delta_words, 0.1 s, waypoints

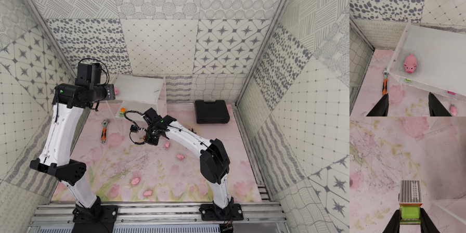R -140 730 441, -45 87 22, 15 -16 97, 28. L -310 482 541, -8 62 78, 99 1 10, 55. Camera 903, 0 77 63, 100 -1 0

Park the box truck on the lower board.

R left 41 up 29 away 45 tipaway 8 cw 23 tipleft 5 close 10 L right 1 up 3 near 6 tipaway 0 open 1
